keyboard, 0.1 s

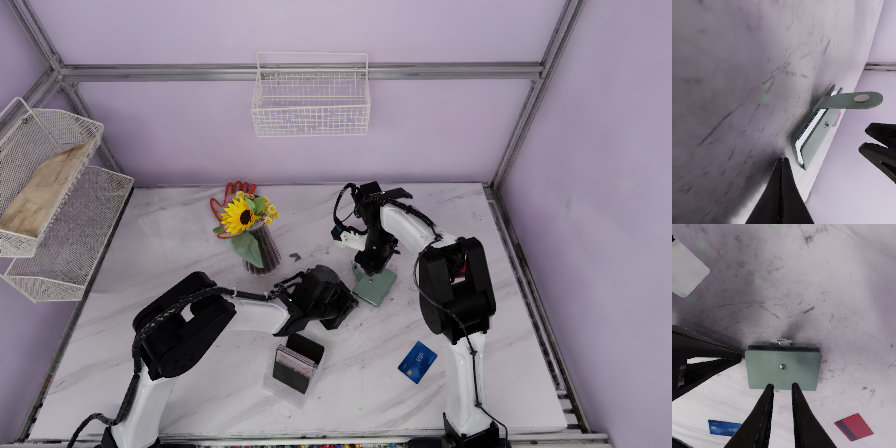R 84 813 517, -8 100 3, 51 2 86, 16. L 41 871 455, 62 66 42, 50 -75 44, 0. Camera 882, 0 78 63, 100 0 0

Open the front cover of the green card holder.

R> a1 f3 x1 L> r2
